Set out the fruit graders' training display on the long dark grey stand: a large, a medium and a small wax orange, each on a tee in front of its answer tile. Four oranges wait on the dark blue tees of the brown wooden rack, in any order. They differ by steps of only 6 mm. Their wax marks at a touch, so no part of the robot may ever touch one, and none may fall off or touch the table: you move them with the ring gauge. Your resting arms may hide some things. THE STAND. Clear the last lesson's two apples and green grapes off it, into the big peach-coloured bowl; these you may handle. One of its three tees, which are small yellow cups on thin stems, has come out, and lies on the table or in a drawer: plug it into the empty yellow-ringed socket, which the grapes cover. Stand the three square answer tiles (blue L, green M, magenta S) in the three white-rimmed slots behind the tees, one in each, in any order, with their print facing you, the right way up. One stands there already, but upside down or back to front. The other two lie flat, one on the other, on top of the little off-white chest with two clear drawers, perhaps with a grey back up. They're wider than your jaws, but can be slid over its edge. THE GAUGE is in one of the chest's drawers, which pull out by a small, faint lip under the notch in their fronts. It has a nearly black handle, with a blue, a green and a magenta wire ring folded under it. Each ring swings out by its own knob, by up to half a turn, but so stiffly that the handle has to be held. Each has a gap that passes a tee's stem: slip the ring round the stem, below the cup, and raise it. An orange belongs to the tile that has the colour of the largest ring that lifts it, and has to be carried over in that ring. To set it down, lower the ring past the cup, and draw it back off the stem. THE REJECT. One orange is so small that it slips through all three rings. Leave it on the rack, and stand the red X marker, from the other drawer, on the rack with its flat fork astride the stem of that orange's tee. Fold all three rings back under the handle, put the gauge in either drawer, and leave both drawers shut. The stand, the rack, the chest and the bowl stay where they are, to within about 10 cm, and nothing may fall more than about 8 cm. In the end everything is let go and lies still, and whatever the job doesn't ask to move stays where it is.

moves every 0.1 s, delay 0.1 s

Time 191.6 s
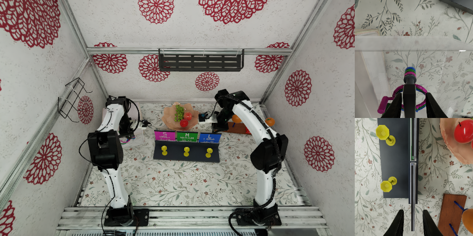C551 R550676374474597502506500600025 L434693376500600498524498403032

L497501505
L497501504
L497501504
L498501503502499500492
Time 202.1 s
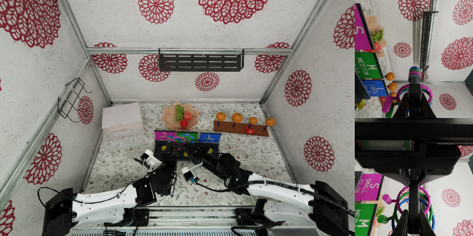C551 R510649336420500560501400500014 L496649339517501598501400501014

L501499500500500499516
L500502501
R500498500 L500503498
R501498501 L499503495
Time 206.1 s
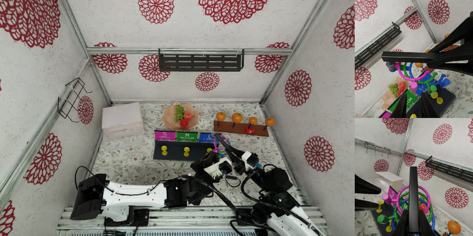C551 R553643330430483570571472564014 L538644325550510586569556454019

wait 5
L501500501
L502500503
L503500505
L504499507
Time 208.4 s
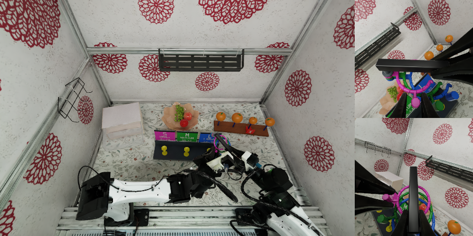C551 R553643330430483570571472564014 L541644330551510586569556453019

L500499500500499500491
L500499500499499500491
L500499500499499500491
hold
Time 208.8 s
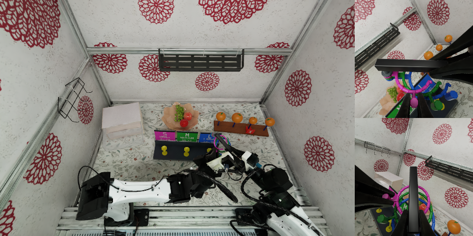C551 R553643330431483570571472564014 L542644329551510585568557453010

hold
hold
hold
hold
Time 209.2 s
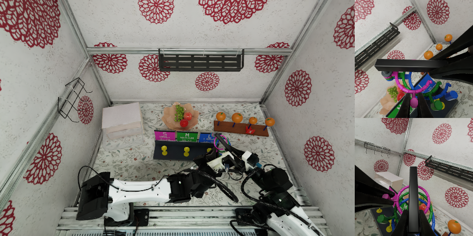C551 R553643330431483570572473564014 L542644329551511585567557453010

hold
R498503498501498497490 L499504497499504501491
R495506496501496496490 L499509493497508504491
R492510492502492492490 L495515487495516508491
R490513489503489489490 L490521482494523512491
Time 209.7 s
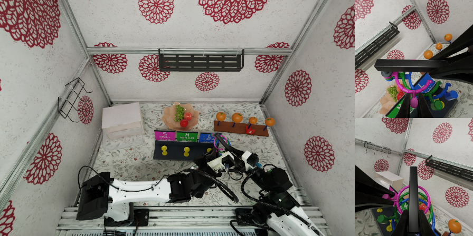C551 R553644330430484570571472565014 L541645329551512585566557452010

R488518486505486485490 L484528475493532516491
R486521483507484482490 L480533469492539519491
R486523483510482480490 L474537467494543522491
R485525483512480479490 L470540465495546524491
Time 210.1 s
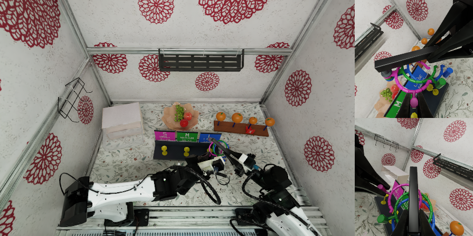C551 R551648328423491563561463569014 L534650326567525570545561435009

R484527483513479479490 L467542467497545526491
R485528484515479479490 L465544469498544527491
R485529484517479479490 L464544471499541529491
R485531485518478480490 L462546474500539530491
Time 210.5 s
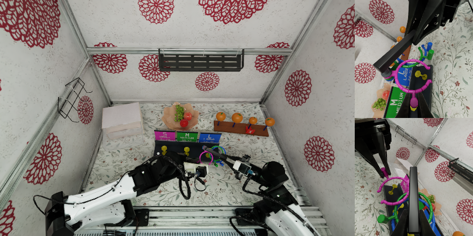C551 R548654326414500552544448573014 L524656322579541546511565425009

R485530485520477481490 L463542476501535533491
R485529486521477482490 L462539479502533535491
R485528487523477484490 L464535481502529538491
R485527488524477485490 L464532483502526540491
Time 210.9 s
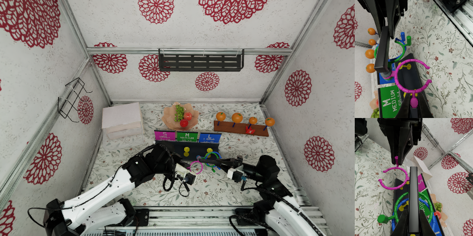C551 R544663324407511534519433572014 L514666319574563523468563429009

R485526489525477487490 L467527483501521541491
R485525490525477488490 L469523484501518542491
R485522491523479490490 L475518485500514539491
R486520492521481491490 L480514486499511535491
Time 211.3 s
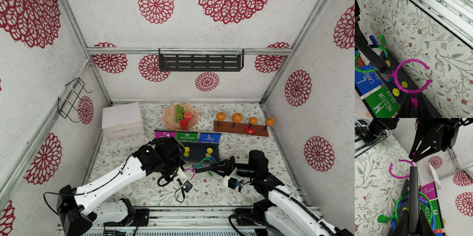C551 R539674321403521514491419558014 L507673316544589510428542445009

R488517494517484493490 L486511488498508528491
R490515495513487495490 L491508489498505522491
R493510497509491496490 L495504491498503514491
R495507497505494497490 L498502492498502508491
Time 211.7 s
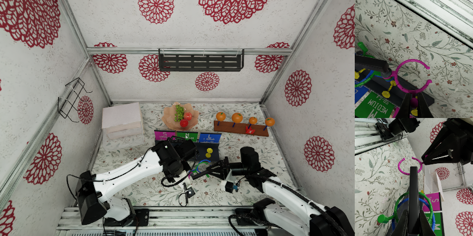C551 R536679320403526503479413545014 L505676314519598508414521453009

R496503497502496498490 L499500493497501503491
R497502497500497498490 L499499494497500501491
R498502497 L499499493496500500491
R498502497 L499500494497500500491
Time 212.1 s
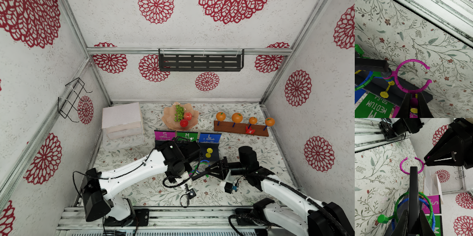C551 R535680320404527501476412540014 L505677313512599509412515455009

R498503496 L499500493496500500491
R499503496 L499500493496500500491
R499503497 L500500494497500499491
R500502498 L500500496
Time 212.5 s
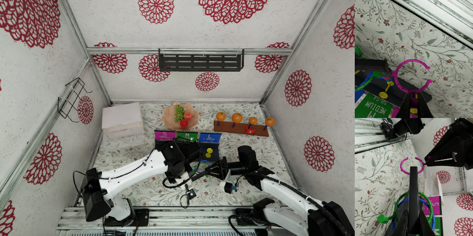C551 R535680320404528500475412540014 L505677313511599508412514454009

R500502498 L500499496
R500502499 L501499497
R500502499 L501499498
L501499498
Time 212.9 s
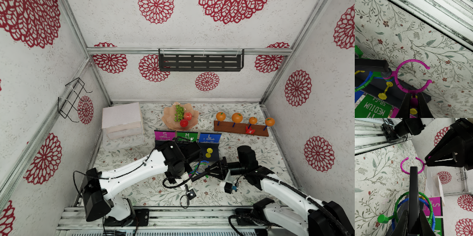C551 R535680319404528499474412540014 L505677312511599507412513454009

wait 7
L501499499500501499514
L501499499500501499512
L500499500500501499510
R500496502 L495503502501501503500
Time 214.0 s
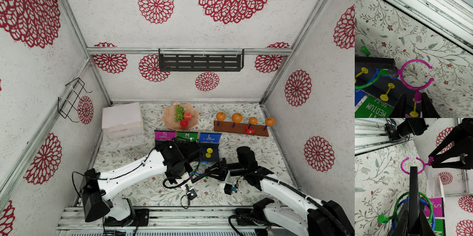C551 R535682319404529499473412539014 L506676311515599505413516453021

R500494502 L494503503501501505500
R500494502 L494501503501501505500
R500494502 L493497502501501505500
R500494502 L492493502501501505500
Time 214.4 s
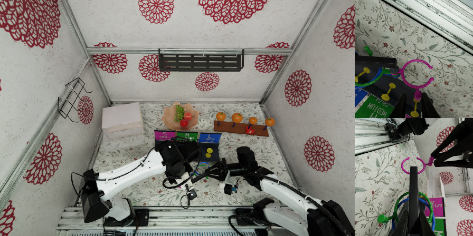C551 R535682319404529499472413540014 L507675311517598505413517453021

R500494502 L489490501500499506500
R499494501 L484489500499497507500
R505492503499503503490 L478488500498488504500
R511489504497505504490 L474487501497479502500
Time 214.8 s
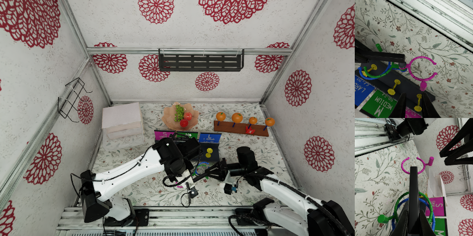C551 R535682319404529499473413542014 L507669312520598507414521453021

R526484506491512508490 L467485502496468497500
R537482504483515511490 L463482503496460493500
R552483505478523515490 L460484507496455490500
R559483507475527518490 L458491509495453489500
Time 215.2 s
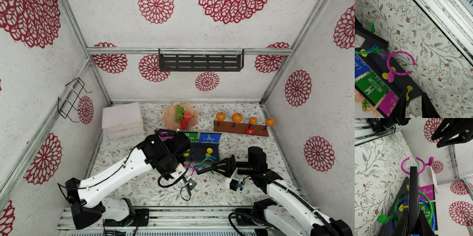C551 R544675324403521515489413548014 L500661314527595513435528429021

R564486511475532520490 L458499514494452489500
R564488514475534522490 L461502519494451488500
R563494516474536523490 L464504526495451486500
R563498518475538524490 L466506531496451485500
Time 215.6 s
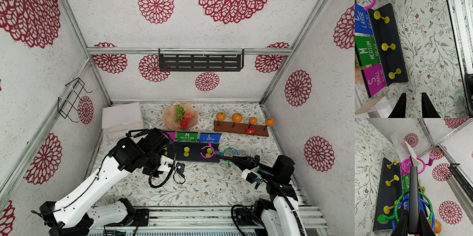C551 R568668330416509553528422557014 L487657318533591525481532407021

R562501520477540525490 L467509538497451484500
R564506522478543525490 L467510543498452483500
R566512523479546525490 L466514547498452483500
R569515524480549525490 L465517550499453483500
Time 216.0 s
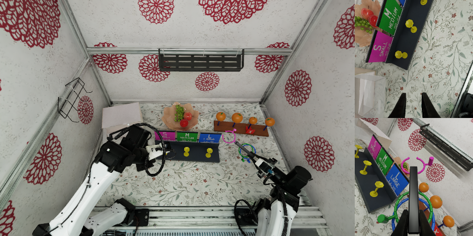C551 R587666336444506583567445550014 L475658329532586540535528411021

R568520523482551525490 L468520545499459486500
R568523521483552524490 L470521540499464489500
R565527518484552524490 L478518530498475493500
R562529515485551523490 L483518522497482496500
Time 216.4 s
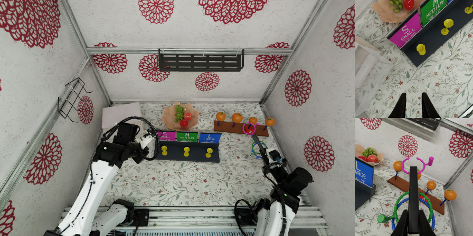C551 R604670343483514598593469521014 L465662341525583551572519434021

R558532514486550523490 L489514513498490499500
R556531513487550521490 L493512507498494500500
R547526516491544516490 L495511504498497501500
R541516520496540511490 L495511503498498502500
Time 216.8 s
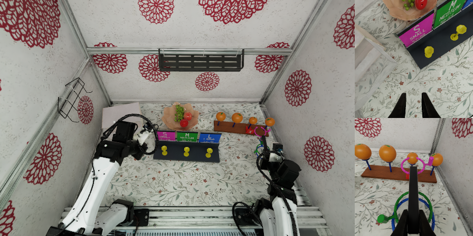C551 R615684348515536592599494486014 L463664345523582552579515441021

R534507526500530505490 L495511503498498502500
R528503530503522502490 L495511503498498503500
R525499529505515499490 L495509502498498503500
R521496527507510497490 L496506502499498502500
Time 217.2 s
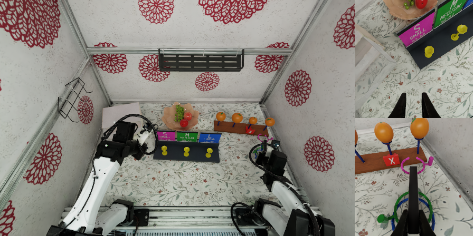C551 R621697353532553579593501462014 L462665345523583552580514442021

R517490522508507496490 L496503502
R514488518508505495490 L497501501
R511484513508504495490 L498500501
R509483511507503495490
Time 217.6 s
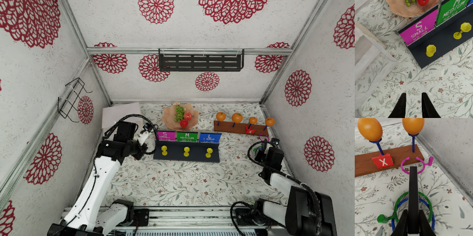C551 R624701357535554577591501458014 L462666346521583551580515442021

R508484508507503495490
R508485507506503496490
R508487506505503496490
R507489505504502496490
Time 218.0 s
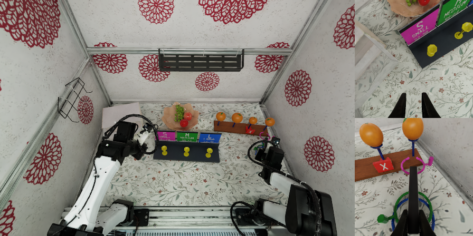C551 R625699358536551578590502457014 L461666346521583552581516443021

R506490505504502496490
R505493503503501497490
R503496502
R501498501
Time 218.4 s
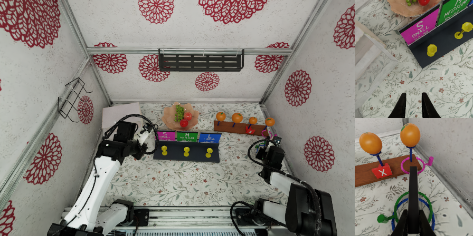C551 R626697360539547579589501455014 L461666346521583552581516443021

hold
hold
hold
hold
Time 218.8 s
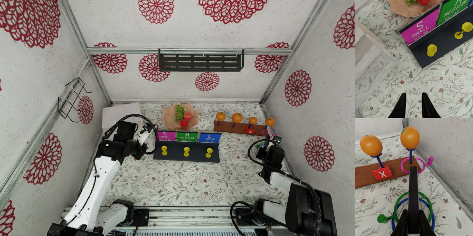C551 R626696360539546579590501455014 L461666346521583552581516443021

R500502500
R500503501
R501506504500498500490
R502507506
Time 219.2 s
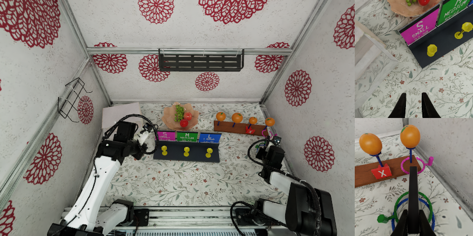C551 R626697360539547579590500456014 L461666346521583552581516443021

R503508509501497500490
R504507510502496500490
R504505512502496500490
R504502514503496500490
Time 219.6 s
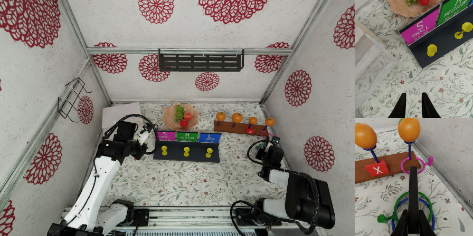C551 R628701361539549578590499456014 L461666346521583552581516443021

R504498517503497500490
R504496518503497501490
R504496518503498501490
R505498517502498501490
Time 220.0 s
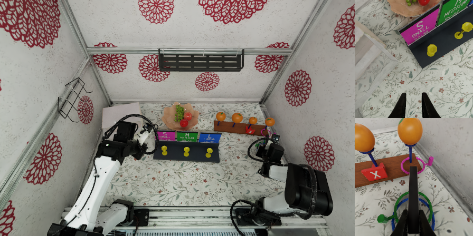C551 R630702366538548579591499457014 L461666346521583552581516443021

R505500517
R505501517
R505500516
R504501514
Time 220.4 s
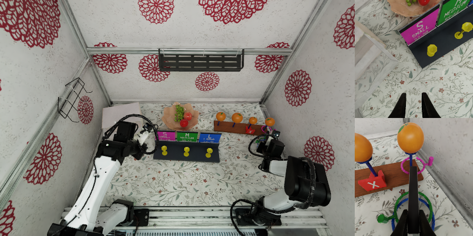C551 R632702372538547580591499458014 L461666346521583552581516443021

R502499509
R500496505
R499491502
R498488499
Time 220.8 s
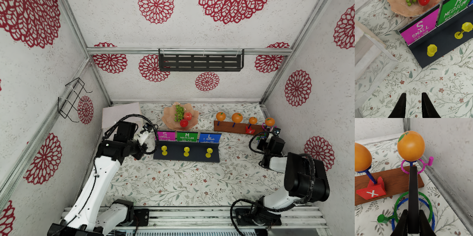C551 R634700376538546580591499458014 L461666346521583552581516443021

R497483497498499502490
R497478496
R497480496498499502490
R497484495497499502490
